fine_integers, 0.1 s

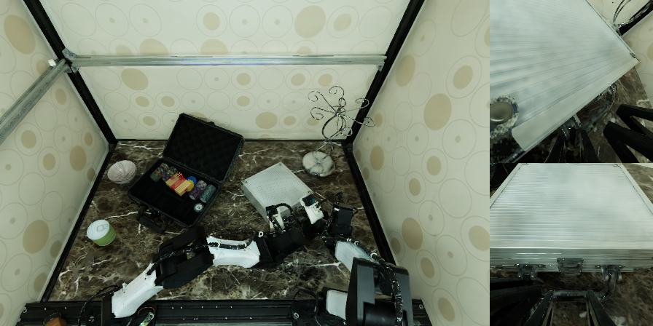R 304 -272 63, 68 44 -59, 54 -84 -1, 33. L 288 -223 40, 79 -37 -49, -6 -84 54, 16. Camera -120 -54 892, 64 -1 -77, -1 -100 1
30431,-27202,6260,-24905,-7154,-12547,3253,28800,-22256,4012,23205,2596,11592,1572

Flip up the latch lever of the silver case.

31086,-26980,6094,-24927,-7205,-12554,3384,28821,-22566,4240,23056,2727,11463,0
